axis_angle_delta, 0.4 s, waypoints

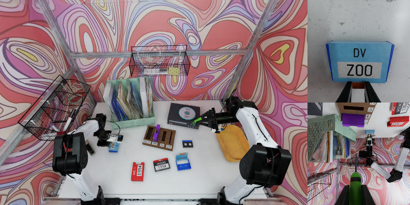R 335 -211 268, 18 88 -43, -98 19 -2, 15. L 323 331 36, 1 -6 -100, -100 2 -1, 20. Camera -89 3 843, 70 3 -71, 1 -100 -3

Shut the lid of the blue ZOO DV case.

right position: 0.0 0.0 0.0; rotation: -0.73 0.19 -0.65 0.1; gripper: 0.0
left position: -0.3 0.0 -1.7; rotation: 0.36 0.88 0.30 1.7; gripper: 1.9
